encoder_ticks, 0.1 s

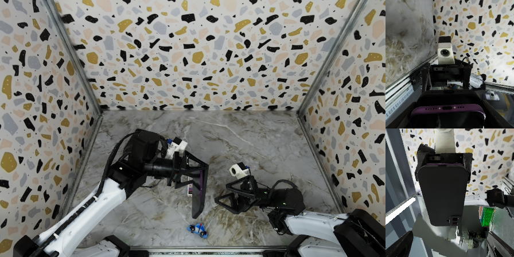R joints 35 72 11 88 -55 115, 135 -44 269, -4 96 26, -3 26 -96, 92. L joints -30 65 54 -20 55 -66, 191 34 300, 2 -96 -28, 2 -28 96, 74. Camera -138 62 889, 65 -1 -76, 0 -100 1
2442,2862,2173,3044,1422,3355,92,1708,2783,2668,1823,2673,1292,74

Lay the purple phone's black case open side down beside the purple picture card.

2441,2862,2173,3045,1421,3355,93,1706,2783,2665,1825,2672,1291,64
